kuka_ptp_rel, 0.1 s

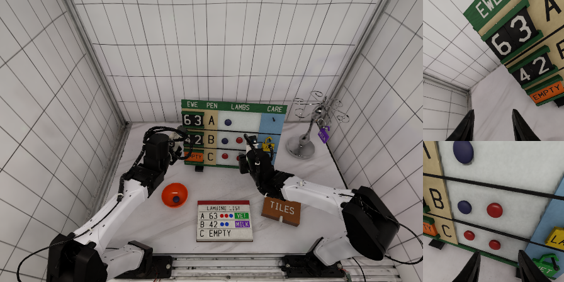R joints 41 86 49 9 28 12, 377 -85 188, 89 15 -42, 18 -98 4, 45. L joints -21 66 52 -8 -18 31, 379 218 274, 92 -3 -38, -26 -77 -58, 43. Camera -142 57 885, 65 0 -76, 0 -100 -1

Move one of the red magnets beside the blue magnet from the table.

R: PTP_REL {A1 -0.10, A2 3.66, A3 3.11, A4 0.71, A5 1.48, A6 0.46}
R: GRIP(46.1)
L: PTP_REL {A1 5.57, A2 -3.25, A3 -2.23, A4 -0.74, A5 4.22, A6 -4.29}
L: GRIP(43.9)
